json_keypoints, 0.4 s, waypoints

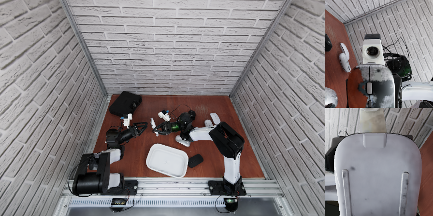R 269 111 200, -22 97 3, 32 10 -94, 56. L 288 169 222, 50 -86 7, -34 -12 93, 80. Camera -111 83 882, 63 -2 -78, 0 -100 2
{"right": {"points": [295.6, -6.3, 196.8, 256.7, 107.0, 235.5, 280.8, 114.3, 164.0]}, "left": {"points": [227.7, 272.2, 212.9, 271.3, 163.0, 268.3, 305.2, 175.0, 175.0]}}

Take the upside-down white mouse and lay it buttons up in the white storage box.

{"right": {"points": [295.9, -6.4, 204.8, 261.0, 107.4, 238.7, 282.3, 114.5, 182.1]}, "left": {"points": [227.9, 271.9, 213.6, 272.0, 163.2, 269.4, 306.2, 175.1, 176.6]}}
